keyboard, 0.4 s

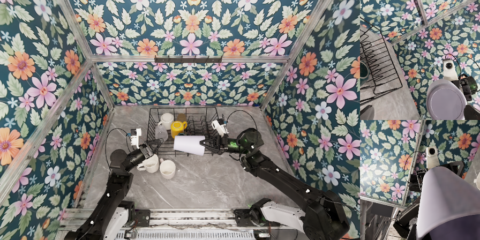R 97 573 346, -100 -5 7, -3 97 25, 5. L -91 625 380, 80 -7 59, 22 -89 -41, 94. Camera 899, 0 77 63, 100 0 0

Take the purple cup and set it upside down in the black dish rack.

R> x5 L> d26 f4 s17 i3 e10
